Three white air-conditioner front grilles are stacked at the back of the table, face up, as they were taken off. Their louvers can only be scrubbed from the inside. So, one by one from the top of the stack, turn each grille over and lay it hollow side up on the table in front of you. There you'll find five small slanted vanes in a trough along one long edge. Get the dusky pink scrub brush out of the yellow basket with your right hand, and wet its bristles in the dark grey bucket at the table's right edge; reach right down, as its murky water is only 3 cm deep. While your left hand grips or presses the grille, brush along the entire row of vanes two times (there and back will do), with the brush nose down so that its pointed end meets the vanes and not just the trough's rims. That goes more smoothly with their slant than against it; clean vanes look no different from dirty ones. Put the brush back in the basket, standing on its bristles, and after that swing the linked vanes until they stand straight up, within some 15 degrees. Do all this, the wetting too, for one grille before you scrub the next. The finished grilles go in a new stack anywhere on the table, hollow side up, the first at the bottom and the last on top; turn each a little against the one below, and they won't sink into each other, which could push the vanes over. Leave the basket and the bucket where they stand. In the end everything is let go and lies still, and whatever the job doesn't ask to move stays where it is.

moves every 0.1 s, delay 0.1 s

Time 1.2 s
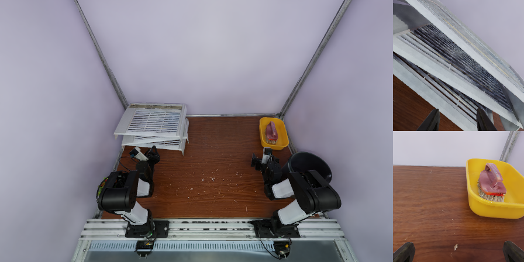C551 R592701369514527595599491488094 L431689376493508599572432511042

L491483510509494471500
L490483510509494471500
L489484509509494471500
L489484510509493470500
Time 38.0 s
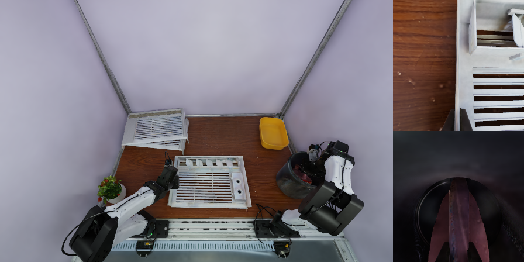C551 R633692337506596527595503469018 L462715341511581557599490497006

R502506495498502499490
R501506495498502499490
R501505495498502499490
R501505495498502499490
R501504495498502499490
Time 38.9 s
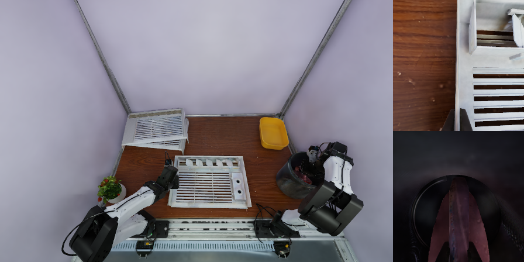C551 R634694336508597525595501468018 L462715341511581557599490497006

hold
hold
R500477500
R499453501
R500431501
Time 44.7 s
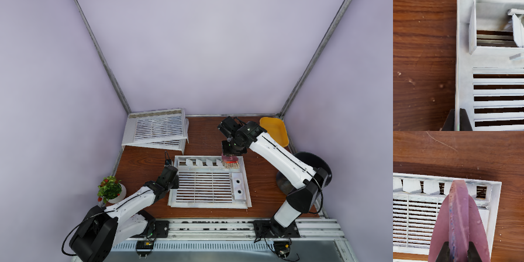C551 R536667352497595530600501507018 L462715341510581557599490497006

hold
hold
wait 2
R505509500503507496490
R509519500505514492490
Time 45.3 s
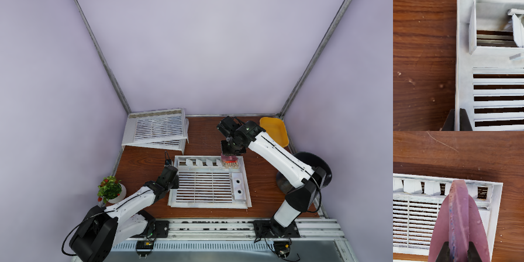C551 R536667352497595531600501506018 L462715341510581557599490497006

R514529499506520489490
R520532499506523487490
R521535502507523487490
R520538503508523487490
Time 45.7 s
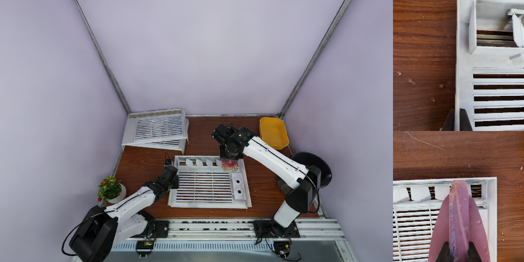C551 R538675351510594533599492492018 L462715341510581557599490497006

R514541503506517490490
R510539503505511493490
R494526503504506496490
R480514503503503497490
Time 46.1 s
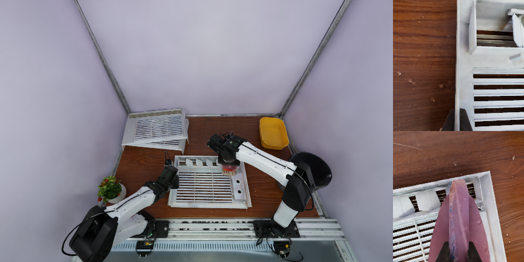C551 R540688351523591534596485476018 L462715340510581557599490497006

R468506503503502498490
R461502503
R452502503501500505490
R448504501500499507490
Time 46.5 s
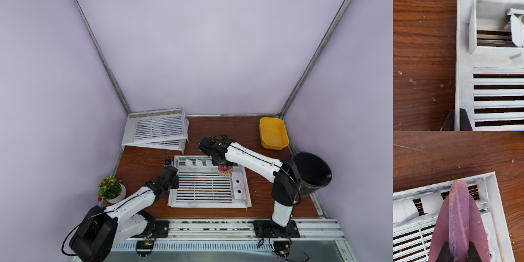C551 R530687353528588537595480476018 L462715340510581557599490497006

R450507497498497507490
R461505495498495504490
R460504496498494506490
R452506495497492509490
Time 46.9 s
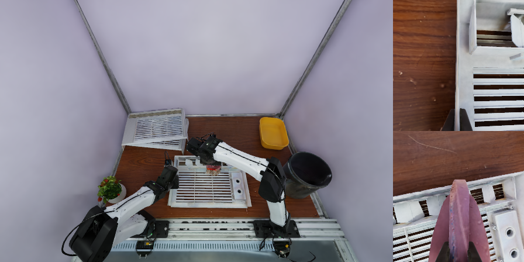C551 R517687354522589540597485479018 L462715340510581557599490497006

R454506495497491507490
R460504497498491505490
R456504498498490507490
R449507496497488509490
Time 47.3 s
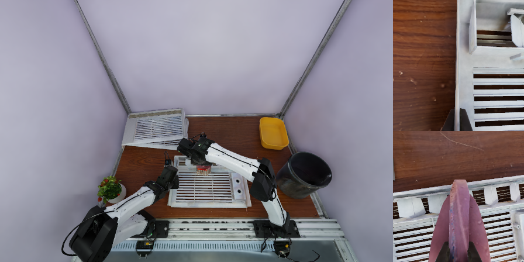C551 R501687354510590541599495487018 L462715340510581557599490497006

R453509495497485508490
R459507498498484508490
R459507501498481513490
R454508501498477518490
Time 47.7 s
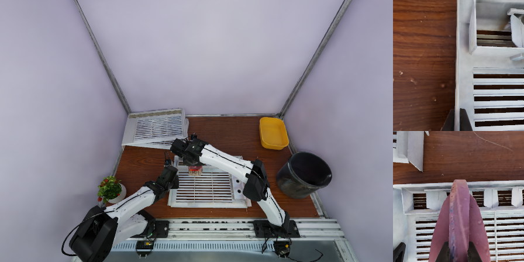C551 R494687353505591542600495499018 L462715340510581557599490497006

R454494500498482518490
R453480500497488518490
R467467499497493517490
R498462497498496510490
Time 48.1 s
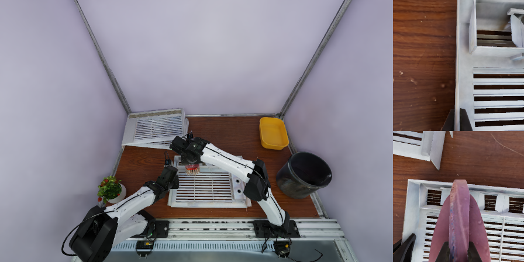C551 R484681355487590542599509511018 L462715340510581557599490497006

R535473494497499500490
R551476494497500497490
R558475497498501497490
R545479500
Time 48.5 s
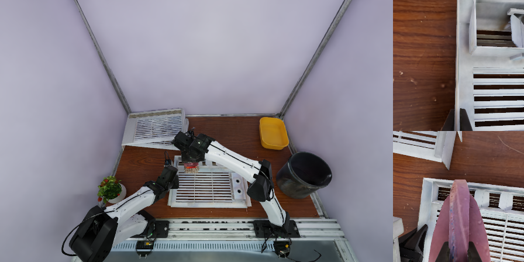C551 R493676353487591539599509511018 L462715340510581557599490497006

R542484499500500498490
R544491497499500497490
R550493497499500496490
R539489499
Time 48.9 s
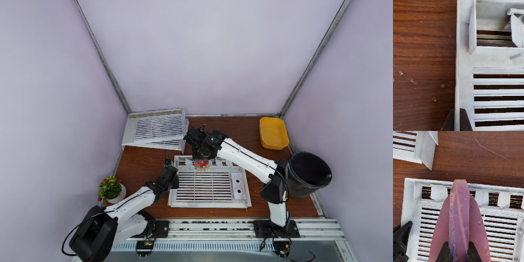C551 R506674352491592538599506509018 L462715341510581557599490497006

R539486501501500499490
R541487499
R547491498500500498490
R541491498
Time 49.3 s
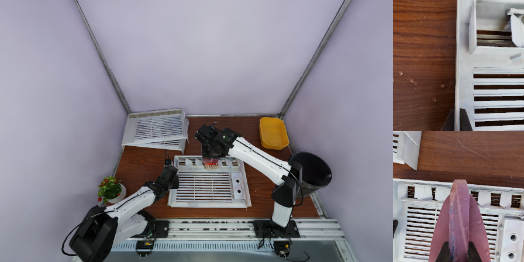C551 R518671353494592538600504507018 L462715341510581557599490497006

R534491499500499498490
R529493497
R528497496499498498490
R528498495
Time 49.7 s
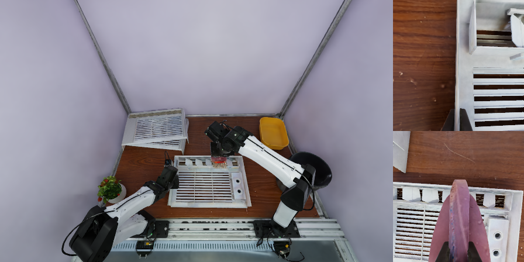C551 R525669354494592539600504506018 L462715341510581557599490497006

R525496494499499498490
R521495495
R519497495
R519499494
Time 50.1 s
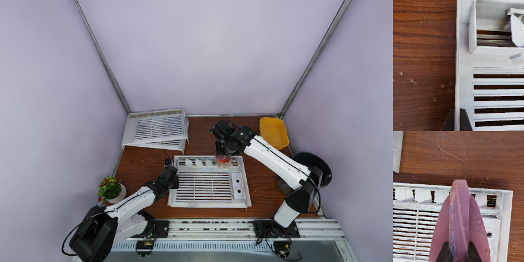C551 R530668354495592539600503506018 L462715341510581557599490497006

R519499493498500498490
R519498493
R517498493
R515499493
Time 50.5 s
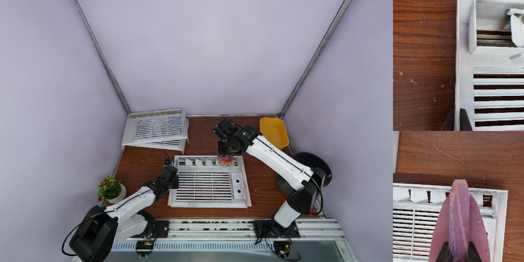C551 R533667354496592539600502506018 L462715341510581557599490497006

R512499493
R511500493
R510500493
R510500493
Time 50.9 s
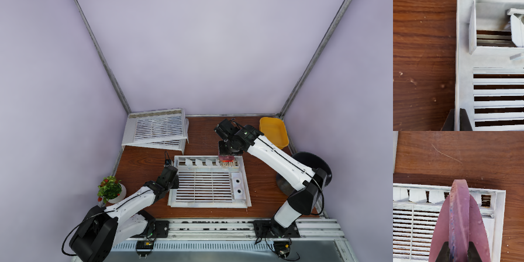C551 R533667354496592539600502506018 L462715341510581557599490497006

R509500494
R506500496
R502500498
hold
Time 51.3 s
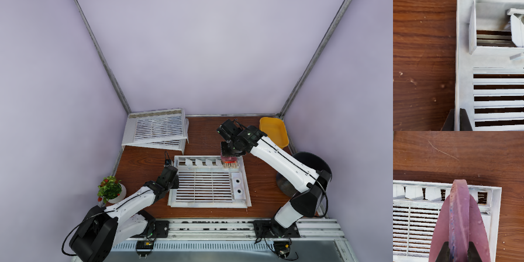C551 R536667352496592538600501506018 L462715341510581557599490497006

hold
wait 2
R504512501500507496490
R509522501501515493490
R514533501501521489490
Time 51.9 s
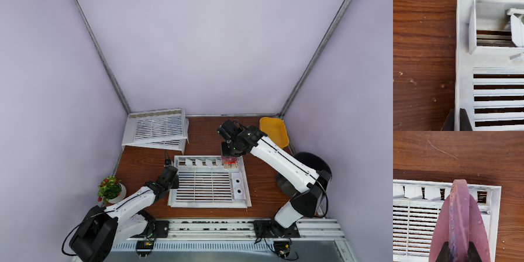C551 R537668352498593537600500504018 L462715341510581557599490497006

R515537502502525487490
R511540505503523489490
R510543505503520490490
R502539506504514493490
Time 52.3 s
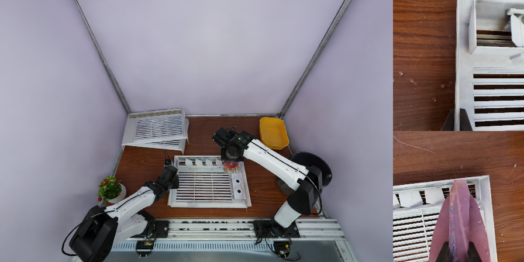C551 R541681351517593534598488483018 L462715341510581557599490497006

R494533507505508496490
R477521508505505498490
R466512507504503498490
R458505507504503498490
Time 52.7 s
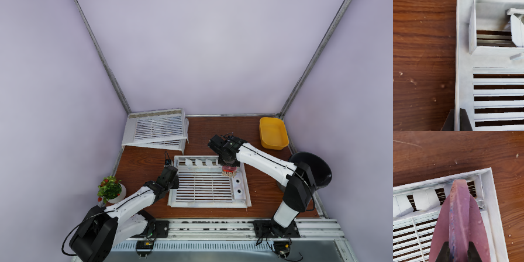C551 R538688351523591534596485477018 L462715341510581557599490497006

R455502505503502500490
R447502505503501504490
R441504505503500508490
R438507503501498510490
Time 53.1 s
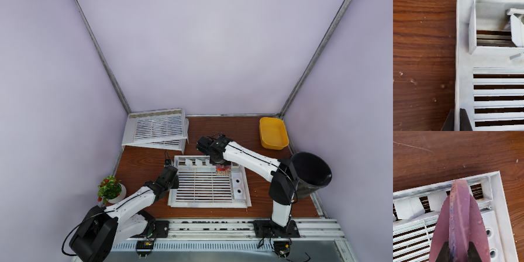C551 R525687353524590537596484478018 L462715341510581557599490497006

R448507499500497506490
R453504499499496506490
R445506498499493509490
R446508497499492508490
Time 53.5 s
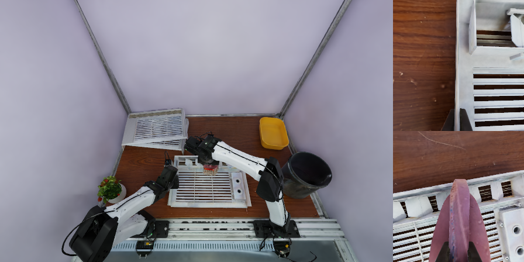C551 R513687353518591538598489481018 L462715341510581557599490497006

R452506498500492506490
R450506500500490508490
R441508499500487511490
R443511498499484511490
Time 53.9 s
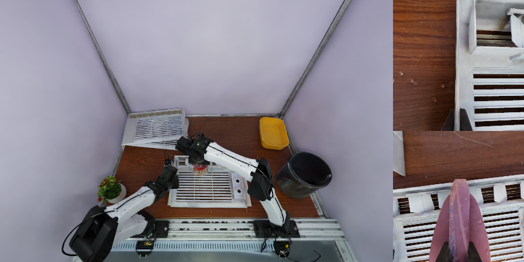C551 R497687353505592539600498491018 L462715341510581557599490497006

R449510500500483511490
R454505503501482514490
R449504504500480519490
R449490503500485519490
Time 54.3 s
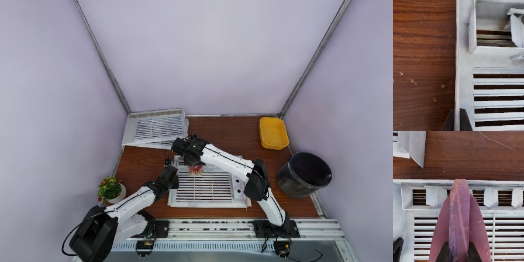C551 R495687353503592540600496503018 L462715341510581557599490497006

R448476503499490519490
R454457503500489522490
R476448501500487518490
R512463496501493507490
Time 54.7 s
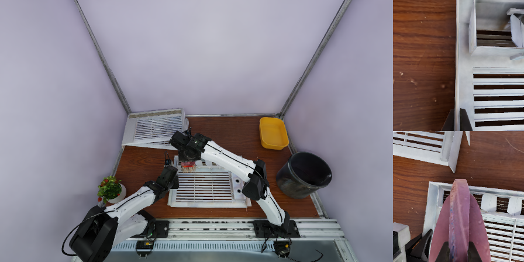C551 R483678354481590538598514515018 L462715341510581557599490497006

R531467495503500502490
R541469496506505500490
R542475497508510499490
R542485499509514497490
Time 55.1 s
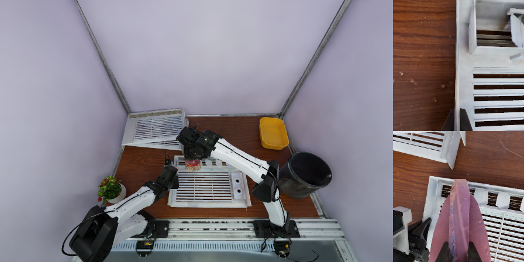C551 R495670351482590539598513516018 L462715341510581557599490497006

R539492502509516496490
R526493505508513498490
R522491507509512499490
R521491506508511499490
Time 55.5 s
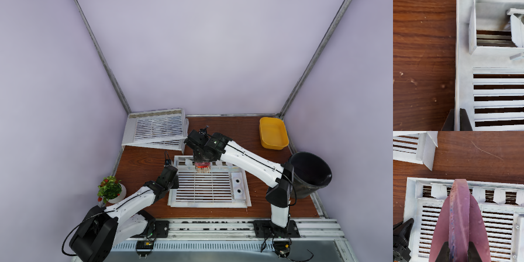C551 R504670349491590543600507507018 L462715341510581557599490497006

R522491505508511499490
R519490505508510499490
R517491505507509499490
R515492505507508499490
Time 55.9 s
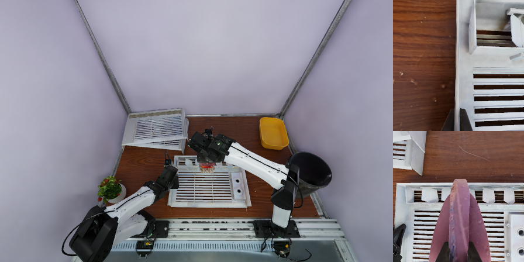C551 R510669349496588548600505499018 L462715341510581557599490497006

R515493504506508499490
R515493504506507499490
R514492503506507499490
R514493503505506499490
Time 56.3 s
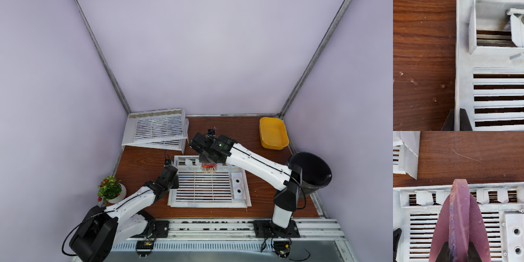C551 R513669349499587549600503495018 L462715341510581557599490497006

R511493504505505499490
R509494504504504499490
R507494504504504499490
R507495504504504499490
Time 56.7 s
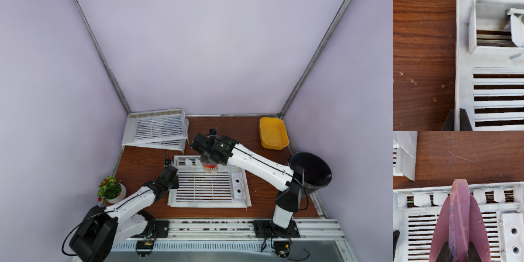C551 R514668349500587550600503494018 L462715341510581557599490497006

R507495504504504499490
R506495504504504499490
R505495503503503499490
R504496502
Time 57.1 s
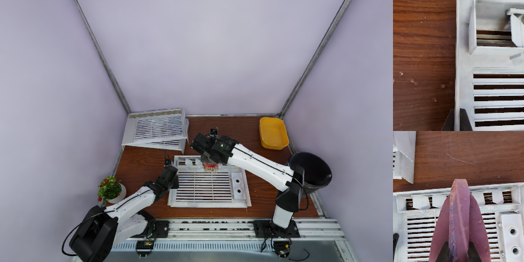C551 R515668349502585552600503491018 L462715341510581557599490497006

R502497501
R501498501
hold
hold
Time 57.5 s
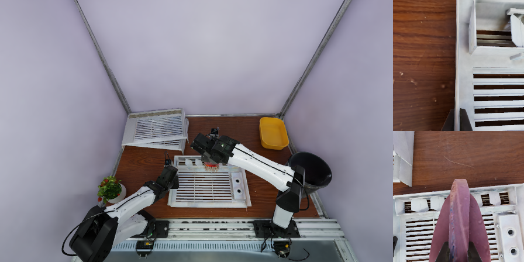C551 R516667350503585553600502490018 L462715341510581557599490497006

hold
R513500506501500500490
R527500512503501500490
R538500517505502500490
R525498514505500500490
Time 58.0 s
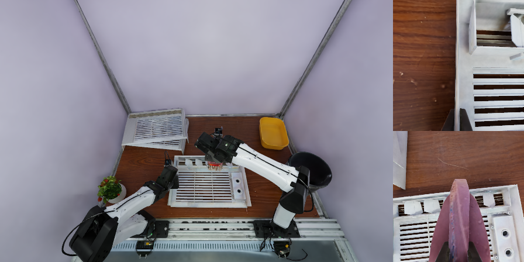C551 R525668352506584553599501487018 L462715341510581557599490497006

R520497516506499500490
R521500519506499500490
R529504520505499499490
R523501517505499500490
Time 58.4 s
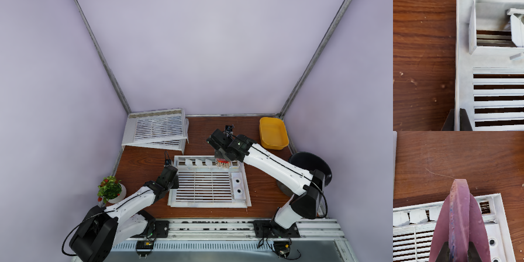C551 R535668356509582557599501484018 L462715341510581557599490497006

R521498518506498500490
R521499519506498500490
R528501521506498500490
R520500518505498500490
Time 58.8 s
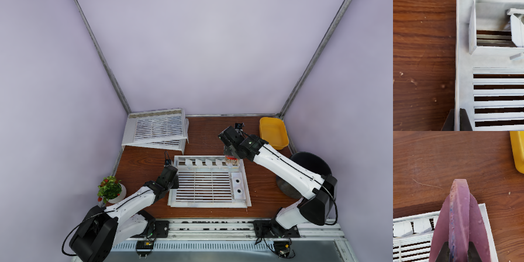C551 R547668360512579560598500481018 L462715341510581557599490497006

R518499518506497501490
R518499520506497501490
R525501522506497501490
R518500519505497501490
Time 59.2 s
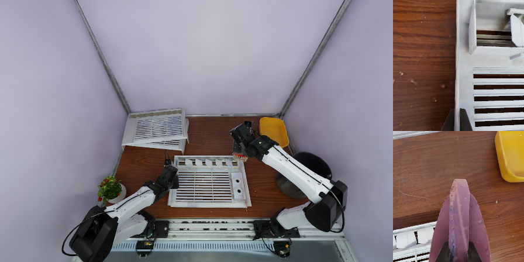C551 R556668364515577562598499478018 L462715341510581557599490497006

R516499520506496502490
R517499521506495502490
R524500524507496502490
R516498521506496502490
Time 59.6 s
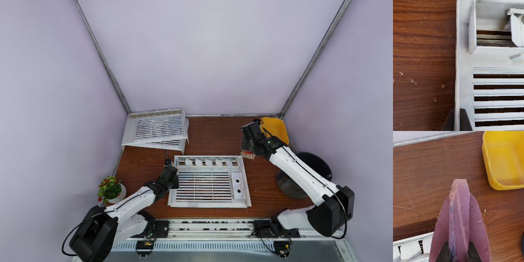C551 R570668368519574565597498474018 L462715341510581557599490497006

R513497523507495502490
R515497526507494502490
R522498528508495502490
R515497523507496502490
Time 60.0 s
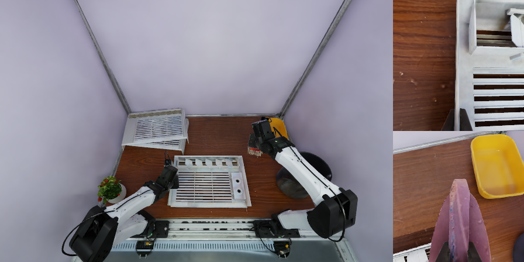C551 R578669372521572566596498472018 L462715341510581557599490497006

R511496526508494502490
R513496531509494502490
R519499534509495501490
R523502539509496500490
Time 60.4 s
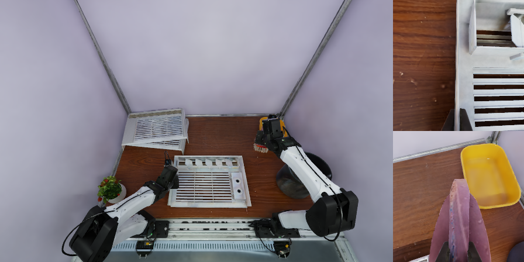C551 R590668378523568570595499469018 L462715341510581557599490497006

R520506542508495500490
R517507543508495501490
R518504544508495501490
R519500546510495500490
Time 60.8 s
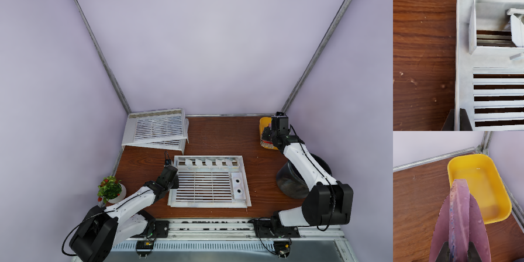C551 R599671385526566570594498467018 L462715341510581557599490497006

R517496546511495500490
R518491549513495500490
R519488551514495500490
R519487550514495499490
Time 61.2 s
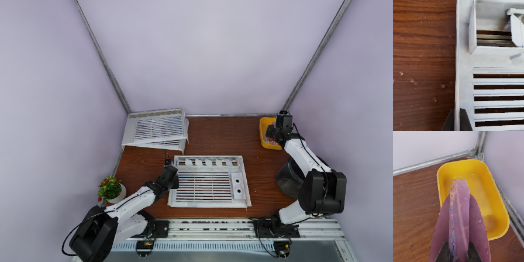C551 R608675393528565571593498465018 L462715341510581557599490497006

R520490550513495499490
R521493550513495499490
R519493548513495499490
R514505542512495499490
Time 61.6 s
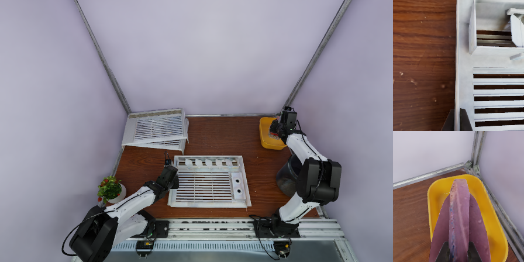C551 R619677404531560574593499462018 L462715341510581557599490497006

R507516537511495499490
R501516531510494499490
R498525526508494500490
R497534521507494500490
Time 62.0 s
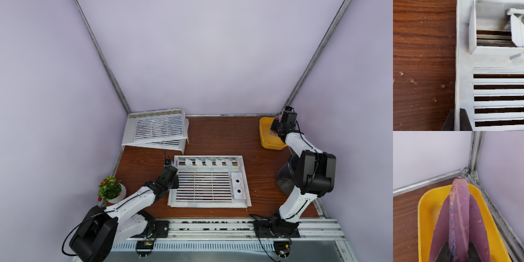C551 R622683410532557576592500462018 L462715341510581557599490497006

R496532519506495500490
R496535517506495500490
R495529517506495500490
R495525517507494500490
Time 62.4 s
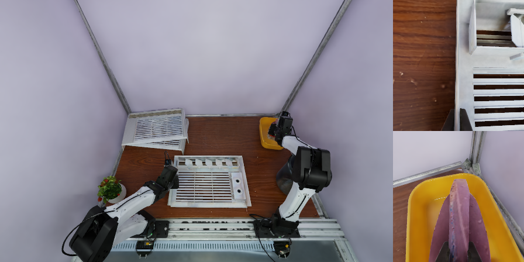C551 R623694411532557576592500461018 L462715341510581557599490497006

R495518516507494500490
R494516514507494500490
R494514513506495500490
R494515512506495500490
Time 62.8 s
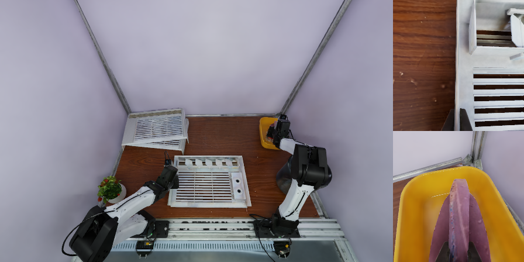C551 R623699411532556576592500462018 L462715341510581557599490497006

R494516511505495501490
R493516511505495501490
R493515511504494501490
R494514511505495501490
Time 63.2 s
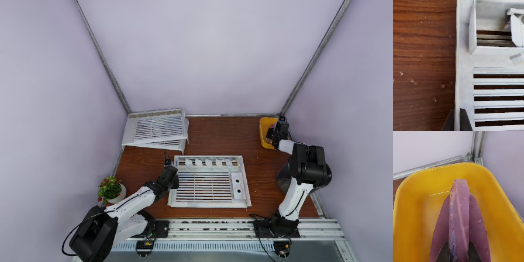C551 R623702412532555577592500462018 L462715341510581557599490497006

R493514510504495501490
R493512509504495501490
R493510509504495501490
R493507509504495501490
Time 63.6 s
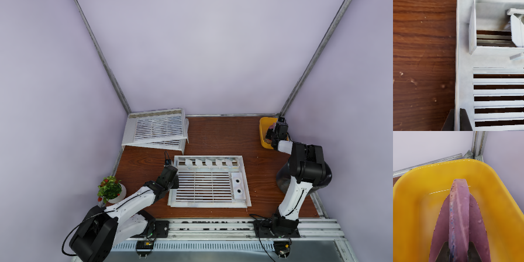C551 R623704412532555577592500462018 L462715341510581557599490497006

R493507509504495501490
R493508509504495501490
R493508509504495501490
R494507507503495501490
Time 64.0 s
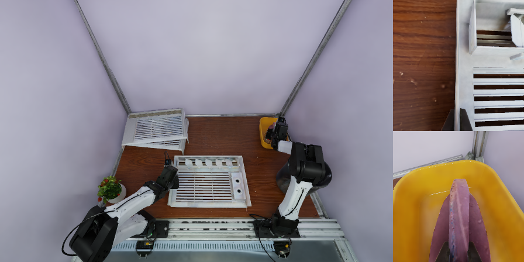C551 R623706413531554578593501463018 L462715341510581557599490497006

R495502505502496500490
R497499503502497500490
R499498502
hold
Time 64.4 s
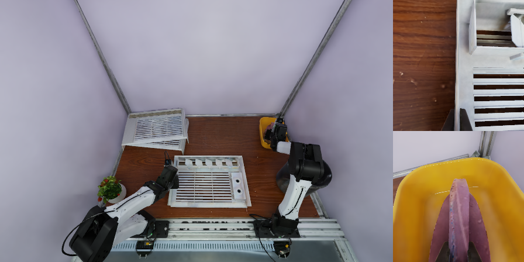C551 R621706414527553580594502466018 L462715341510581557599490497006

hold
hold
hold
hold
R501500500500501500525
